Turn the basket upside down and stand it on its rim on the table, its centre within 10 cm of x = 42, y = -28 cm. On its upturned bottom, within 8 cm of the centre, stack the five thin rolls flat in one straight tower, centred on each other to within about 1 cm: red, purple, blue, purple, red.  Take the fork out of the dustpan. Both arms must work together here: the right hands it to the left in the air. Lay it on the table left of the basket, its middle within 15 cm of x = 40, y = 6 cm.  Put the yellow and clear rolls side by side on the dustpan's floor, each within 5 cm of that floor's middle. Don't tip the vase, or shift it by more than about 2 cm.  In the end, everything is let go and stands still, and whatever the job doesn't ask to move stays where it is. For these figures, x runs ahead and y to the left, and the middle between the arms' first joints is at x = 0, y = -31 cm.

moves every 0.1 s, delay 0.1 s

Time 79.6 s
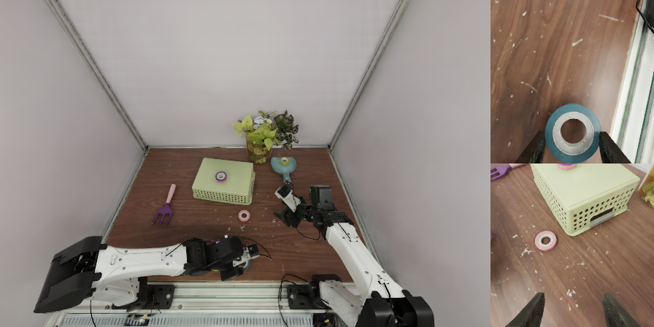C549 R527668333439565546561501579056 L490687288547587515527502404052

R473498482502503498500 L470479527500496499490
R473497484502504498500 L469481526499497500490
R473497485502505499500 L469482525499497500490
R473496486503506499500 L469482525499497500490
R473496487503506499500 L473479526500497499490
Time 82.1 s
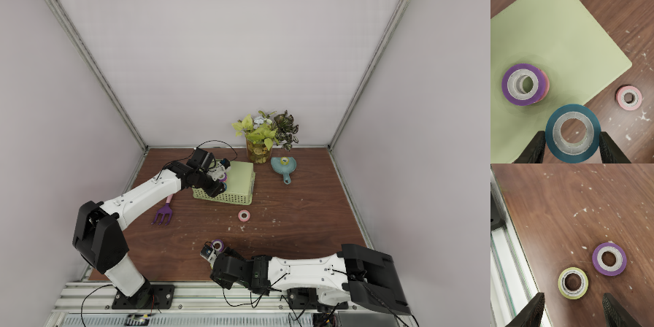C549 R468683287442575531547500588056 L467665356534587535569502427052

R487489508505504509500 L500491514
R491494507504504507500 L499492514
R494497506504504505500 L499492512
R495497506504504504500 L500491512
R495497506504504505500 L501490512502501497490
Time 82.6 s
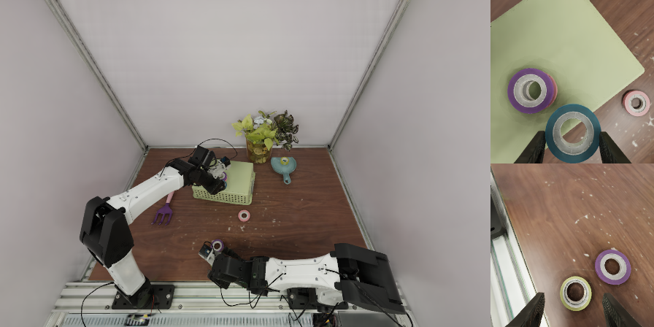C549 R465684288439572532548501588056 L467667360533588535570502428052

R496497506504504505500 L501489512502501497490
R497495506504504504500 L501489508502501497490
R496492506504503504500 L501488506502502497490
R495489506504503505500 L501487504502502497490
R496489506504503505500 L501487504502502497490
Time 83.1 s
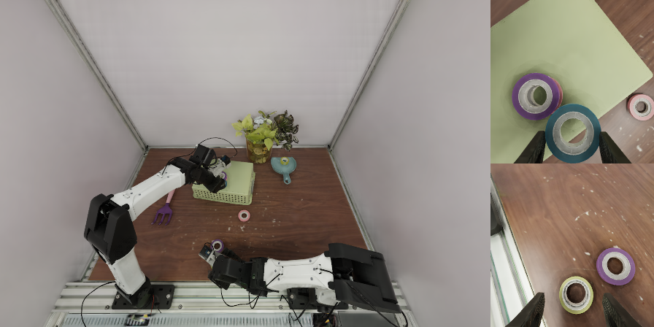C549 R465686288439572533548501588056 L467668362533588535570502429052

R496490506504503504500 L501487504502502497490
R497490506504503503500 L501487504502502497490
R497491505503503503500 L501489503501501497490
R498492504502502503500 L500493500
R498493503502502503500 L500496498
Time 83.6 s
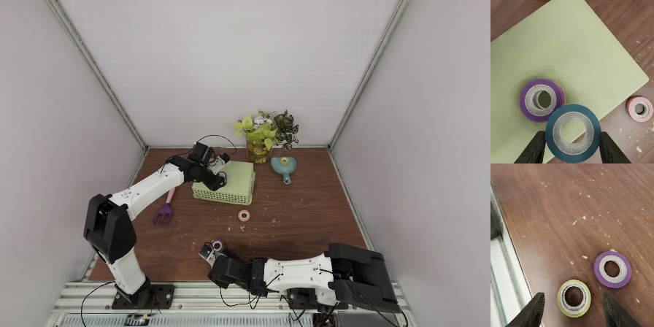C549 R465685289438570535549500587056 L467665364535586536570502428052

R498494501 L500498498
R499496500 L500497499
R500497500 L500497500
R500498500 L499497500
L500497500
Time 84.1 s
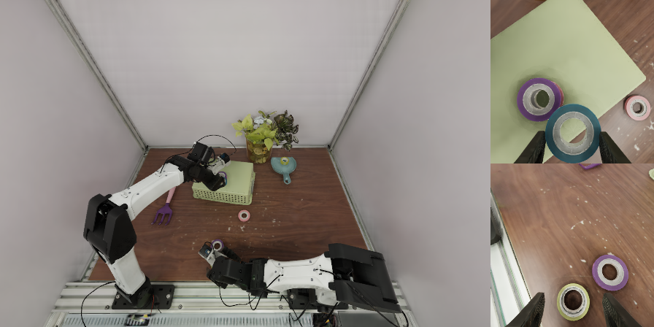C549 R464684289437568537551499586056 L467665363536587535569501428052

L500497500
L500497500
L500497501
L500497501
L500497501
R502510499 L500497501
R504521499 L500497500
R504528499 L500498500
R501531499 L500498500
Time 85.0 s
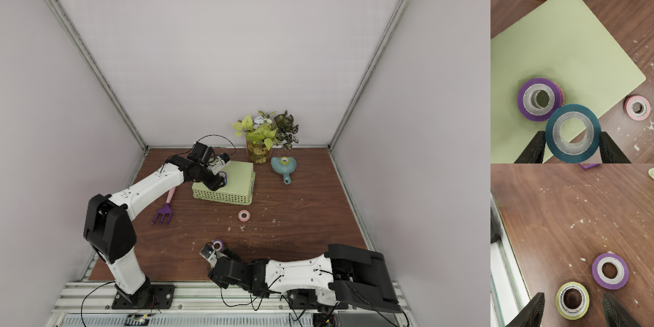C549 R465686289437568537551500586056 L467665363536586535569501428052

R497524499
R495517499
R495510500
R496510500
R498509500
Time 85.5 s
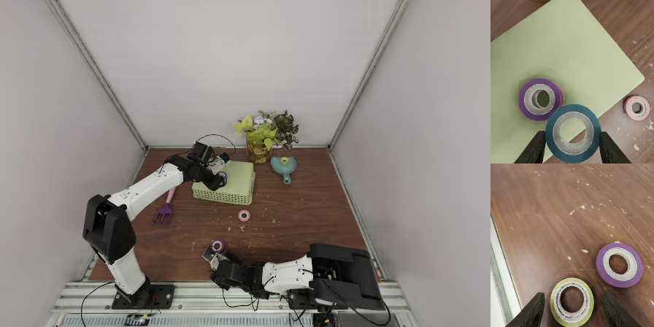C549 R465693289437568537551500586056 L467665363536586536569501428052

R500509499
R501508499499499498460
R501508499499499497460
R501508499499499497460
R501508499499499497460
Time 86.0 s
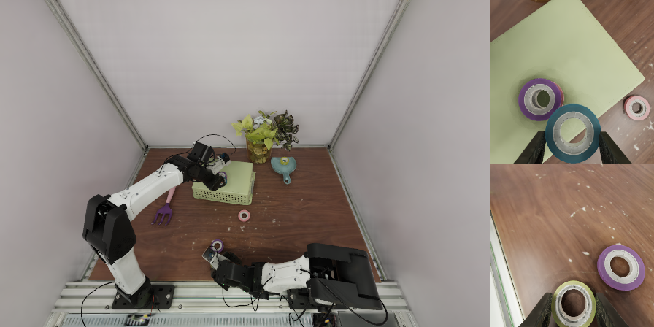C549 R465693289436567537551501586041 L467665363536586536569501428052

R501508499499499497460
R502508499499499497490
R503508498499499497490
R503508498499499496490
R504508498499500496490
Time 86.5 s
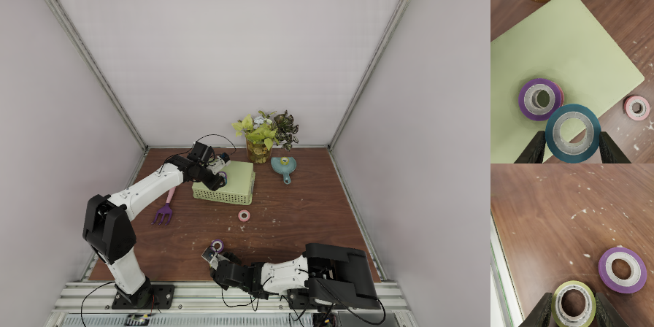C549 R464693289435566538551501586041 L467665363536586536569501428052

R509494503500500496490
R514480507500500497490
R518467510
R522465520 L498501509
R522466527503500505490 L496502517
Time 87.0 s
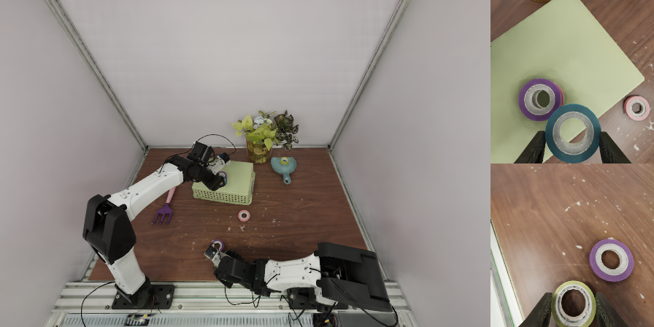C549 R469691291439571536551500586041 L467665363536586536569501428052

R522473531504500506490 L496502524
R525481529504499506490 L495511530
R525484528504498505490 L494523531496501503490
R524482529505497507490 L496534519494502503490
R522479529506496508490 L497538508493503502490
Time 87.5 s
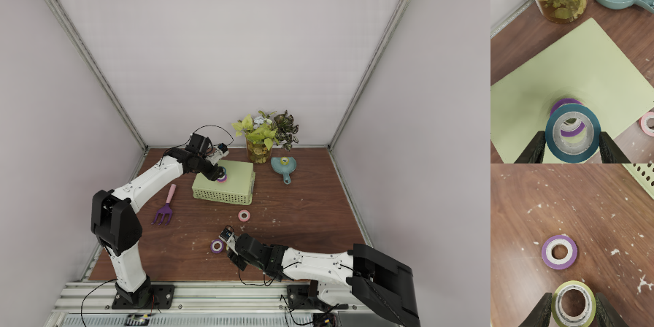C549 R481687304441571539555500584041 L465661375536583542571505430052

R522479529506496508490 L500531499494503501490
R520478529507495508490 L502525498495503501490
R520480528507495508490 L502523498495502501490
R521481528507495507490 L502522498495502501490
R521482527508494507490 L502522498495502501490
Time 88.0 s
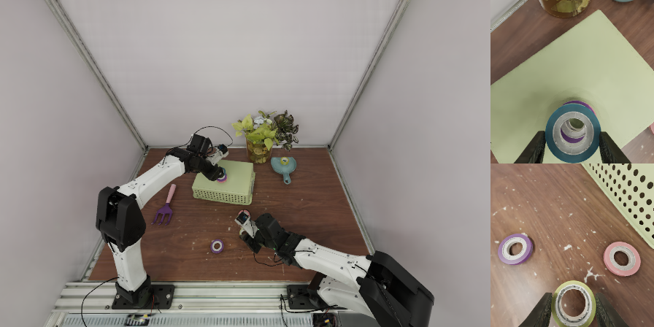C549 R494685317440568541558502582041 L464664376535584541571505429052

R521481528508494507490 L502522498495502501490
R520481528509494507490 L502520498495502501523
R520482529509494506490 L501515497496501500523
R519481530509493506490 L500507498498501500520
R518478534510493506490
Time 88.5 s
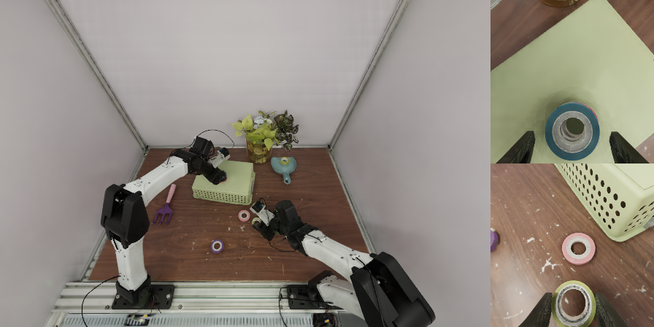C549 R507686329438567542559504581041 L465670376535586537569502428074

R517476536511493506490 L494485495
R518476536511494506490 L488473489
R509478524511494505490 L488473489
R511479524510494505490 L482466482
R514480527510494504490 L478462476
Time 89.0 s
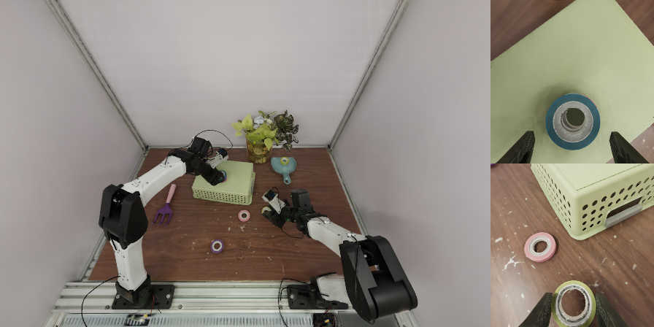C549 R517685340436563543559505581041 L463669374535587535569501428074

R522480536510496504490 L479468464
R524480538511497504490 L482476458501501499500
R523480536510496504490 L493488454500503500500
R523481534510495504490 L501496455500503500500
R524481535510495504490 L506500457501503500500
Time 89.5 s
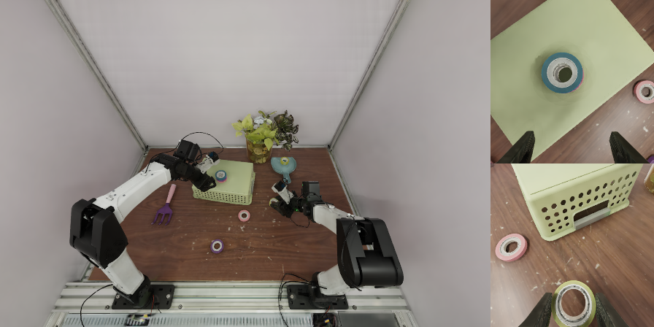C549 R528684352434560545559506580041 L455663361535587534569501427074

R524482534510496504490 L510499458503503499500
R524483533509496503490 L509496462505502498500
R525483533508496503490 L508495464505501498500
R526483533508496503490 L507496466505500498500
R526483533508497503490 L507498466505499499500
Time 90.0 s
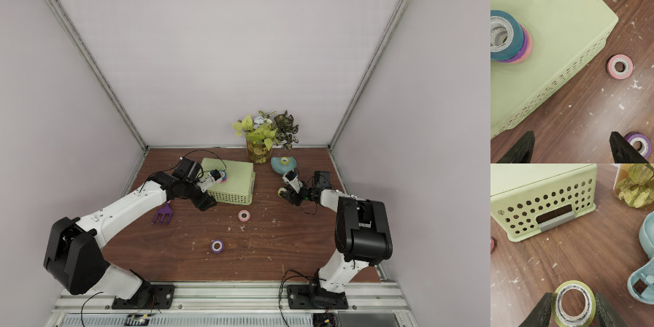C549 R540684366432557547559505580041 L459668342538588529563499422074

R525485531507497504490 L506499465504499499500
R525485530507497504490 L505499466504499499500
R526485531507497504490 L505499466504498499500
R527485531507497503490 L505500466504498499500
R526485532506497503490 L505501466504498499500
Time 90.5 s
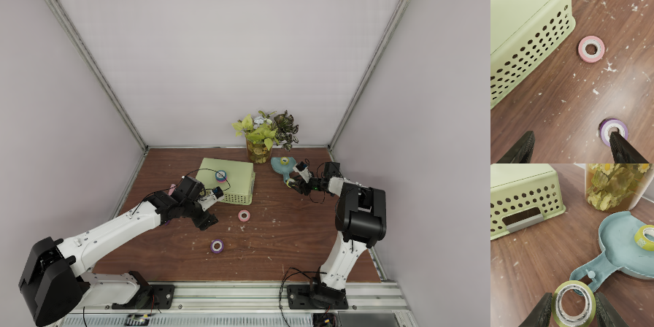C549 R552683379431553549560504580041 L462672325539588527558499419074

R524485532506497503490 L504502467504497499500
R519487534505497504490 L504503467504497499500
R514489536504497504490 L504503467504497498500
R506489524504497504490 L502499481504496498500
R499490522503497504490 L501503488504495498500
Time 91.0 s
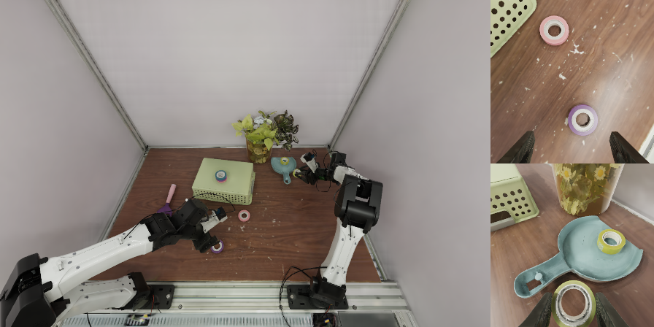C549 R561683394429550550559504580041 L465676308541588525553499415074

R495489521502497504490 L501506492504495498500
R495489527503498503490 L500510490503495499500
R494489520503498503490 L501504493503496499500
R491490514502498503490 L502501502504495498500
R491489514502498503490 L501502506505495497500
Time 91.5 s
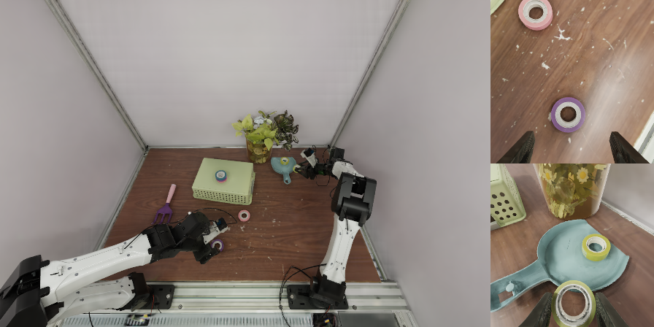C549 R562685402428549549559505581041 L465681302541588525554499416074

R492488516503498503490 L500505505504496498500
R492488515503498503490 L500506504503496499500
R492488512503498503490 L501503505503497498500
R492488512503498502490 L501504505503497499500
R492488512503498502490 L500506504503497499500
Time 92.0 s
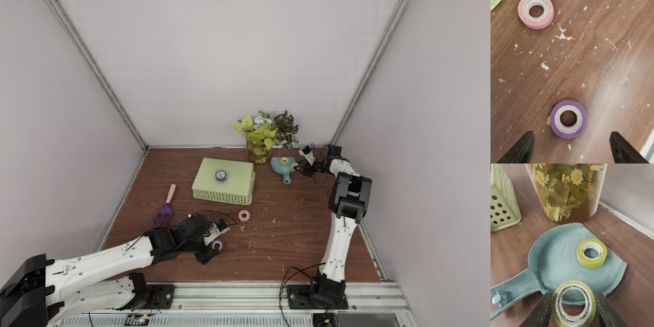C549 R561685406428549548558506581041 L465684303542587526555499416074

R492488512503498502490 L500506504503497500500
R493488509503499502490 L500503504503497500500
R494489506503499502490 L500499504503497499500
R495488504503499502490 L500497504503497499500
R496488504503499502490 L500497504503497500500
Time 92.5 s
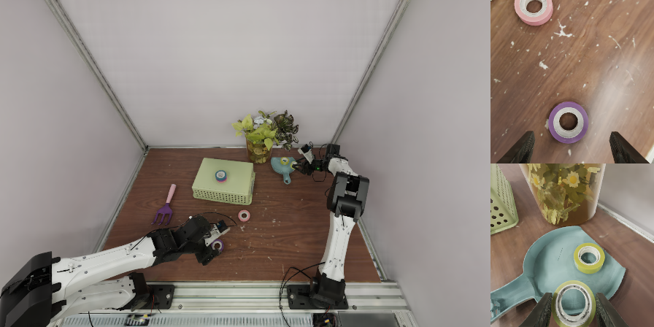C549 R560685408427549548558507581041 L466687303542587526555499416074

R496488504503499502490 L500497503502497500500
R496488504504498502490 L499497503502497500500
R496489505504498501490 L499497503502497500500
R496490504504499501490 L500497503
R497494502 L500497502
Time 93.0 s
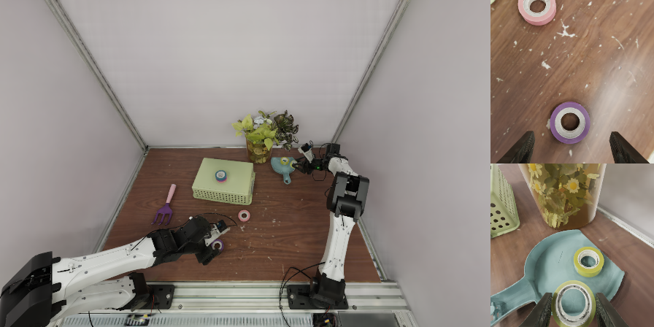C549 R560683409426547548557506582041 L465687303541587528556500417074

R499498501 L501497501
L501497501
L501497501
R501501498 L501498500
R501501498 L501498500
